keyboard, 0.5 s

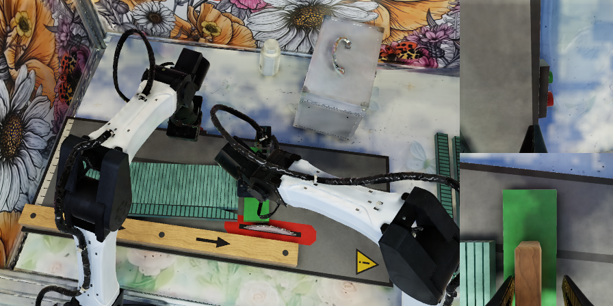R 57 816 336, 3 91 41, 100 -2 -5, 47. L -108 811 471, 4 98 20, 15 -20 97, 0. Camera 896, -2 89 45, 100 2 0

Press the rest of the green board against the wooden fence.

R> d16 r47 s10 k1 q8 x10 L> d1 r1 s2
